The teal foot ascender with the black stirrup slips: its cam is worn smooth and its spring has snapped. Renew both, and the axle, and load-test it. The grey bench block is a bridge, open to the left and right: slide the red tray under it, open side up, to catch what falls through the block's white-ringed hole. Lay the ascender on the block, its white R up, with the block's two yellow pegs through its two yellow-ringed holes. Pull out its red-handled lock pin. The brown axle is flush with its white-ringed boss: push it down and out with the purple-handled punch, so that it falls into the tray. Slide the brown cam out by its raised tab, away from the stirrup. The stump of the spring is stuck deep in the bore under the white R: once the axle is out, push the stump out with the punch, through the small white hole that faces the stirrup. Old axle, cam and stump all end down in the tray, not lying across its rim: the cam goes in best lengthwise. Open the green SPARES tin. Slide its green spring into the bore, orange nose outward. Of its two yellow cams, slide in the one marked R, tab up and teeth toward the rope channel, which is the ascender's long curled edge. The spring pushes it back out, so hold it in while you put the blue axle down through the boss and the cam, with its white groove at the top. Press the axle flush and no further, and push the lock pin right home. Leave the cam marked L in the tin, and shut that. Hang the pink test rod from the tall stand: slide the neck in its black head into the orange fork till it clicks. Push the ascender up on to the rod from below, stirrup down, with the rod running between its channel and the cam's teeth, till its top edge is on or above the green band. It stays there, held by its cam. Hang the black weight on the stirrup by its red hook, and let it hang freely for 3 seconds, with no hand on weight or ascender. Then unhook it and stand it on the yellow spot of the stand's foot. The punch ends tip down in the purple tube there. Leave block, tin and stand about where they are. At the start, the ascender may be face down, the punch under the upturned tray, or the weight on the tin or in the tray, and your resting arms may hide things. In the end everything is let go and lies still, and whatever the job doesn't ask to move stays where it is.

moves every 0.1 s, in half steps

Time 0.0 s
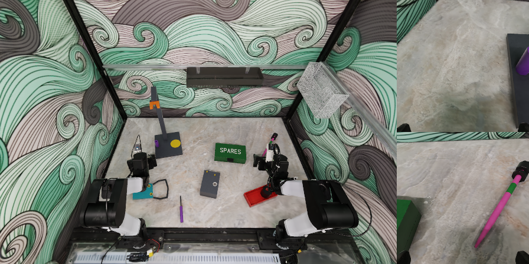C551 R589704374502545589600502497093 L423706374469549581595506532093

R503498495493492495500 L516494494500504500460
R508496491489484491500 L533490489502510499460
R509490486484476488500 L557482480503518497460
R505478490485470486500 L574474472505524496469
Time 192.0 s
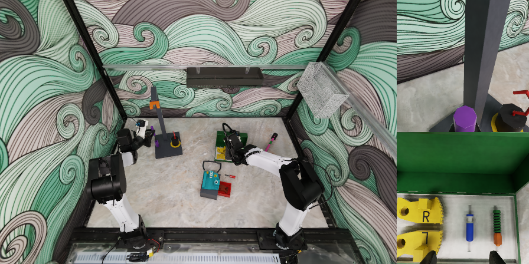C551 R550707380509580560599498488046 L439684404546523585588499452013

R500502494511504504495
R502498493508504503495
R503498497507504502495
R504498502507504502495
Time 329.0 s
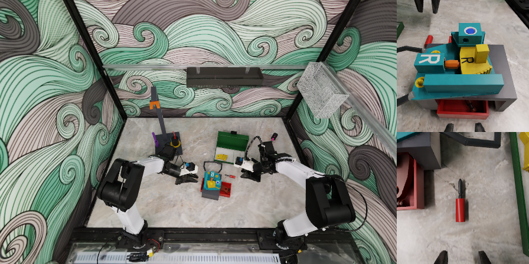C551 R556710348448584517527497596027 L500705339587547485482501402020

R484498503495498507500
R483498502495498507500
R483498502495498507500
R486496502497498505500
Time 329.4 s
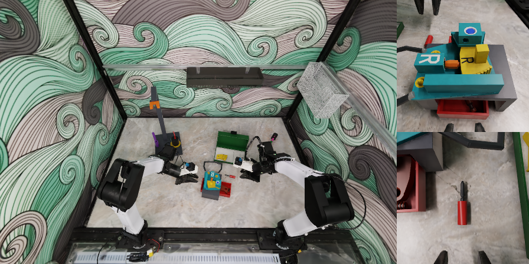C551 R555711348447583516527499596027 L500705339587547485482501402020

R490494504
R495494504
hold
hold
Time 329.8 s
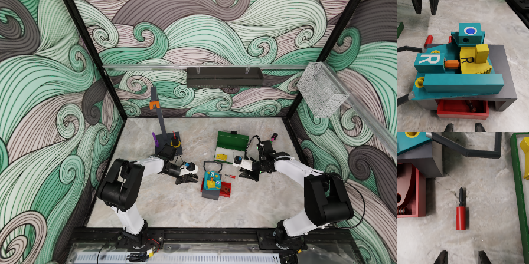C551 R554710349445582516526499596027 L500705339587547485482501402020

hold
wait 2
R492512499
R483524502499502498500
R474536504
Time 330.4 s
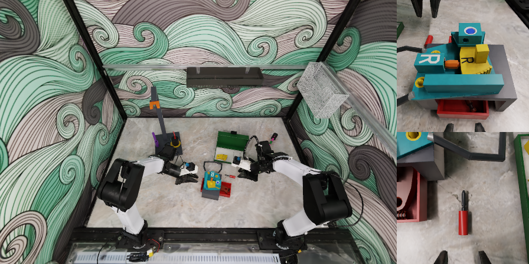C551 R552711349445582514526501597027 L500705339587547485482501402020

R476542505
R486540505502506499500
R491538505502506496500
R495534507502506496500
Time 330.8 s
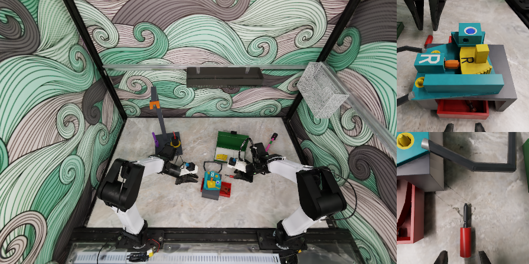C551 R548715349443581514526502597027 L500705339587547485482501402020

R497532505503504495500
R500532503503504495500
R503528500503504495500
R503528500502504493500
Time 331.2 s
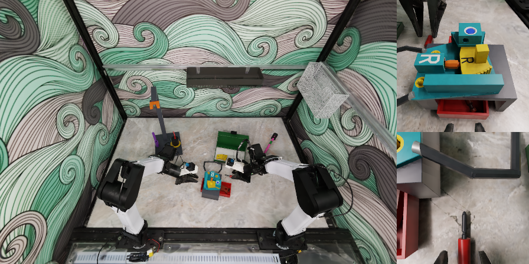C551 R546718350443581515526501596027 L500705339587547485482501402020

R503528500502504493500
R503530500500504494500
R506526500500504494500
R509520498502504493500
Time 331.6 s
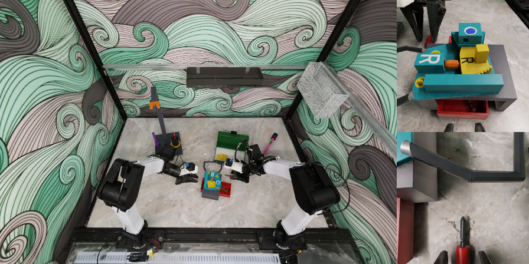C551 R544720351443581515527502596027 L500705339587547485482501402020

R510516496502502493500
R512514495502502493500
R513514497502502493500
R512514495502502493500
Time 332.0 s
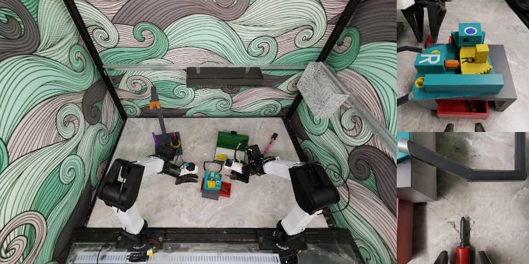C551 R545720351444581515527501596027 L500705339587547485482501402020

R510512496
R507508499
R504502502
hold
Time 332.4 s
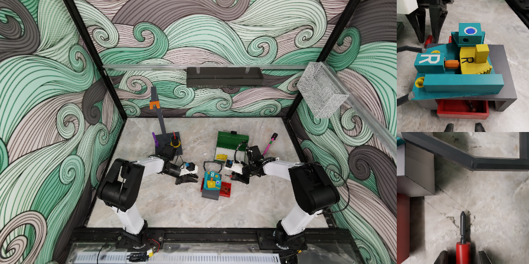C551 R546721350446582516528500596027 L500705339587547485482501402020

hold
hold
hold
R502500499500500500491
R502500499500500500491
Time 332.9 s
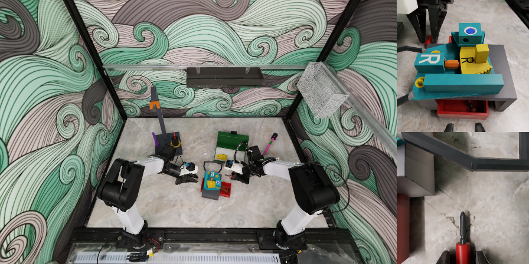C551 R546721350445582516528500596022 L500705339587547485482501402020

R502500499500500500484
R503500500500500500486
R503500500500500500490
R501500502500500500491
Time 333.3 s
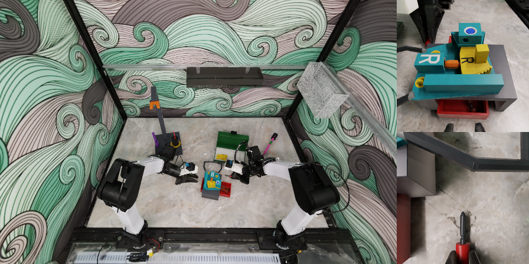C551 R545721350445582516528500596011 L500705339587547485482501402020

R500500500500500500495
R500500500500500500495
R500500500500500500495
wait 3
R503486500 L510498496
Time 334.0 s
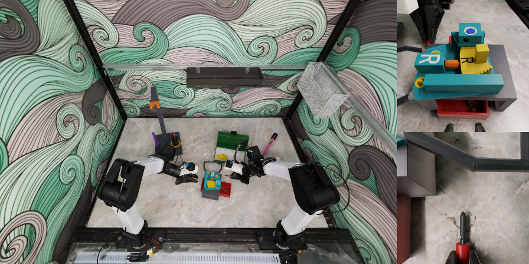C551 R545721350445582516527500596011 L500705339587547485482501402020

R503472500 L520498496
R502448493 L530496495
R498424489501498502490 L536496492
R495416470503494503490 L530498495
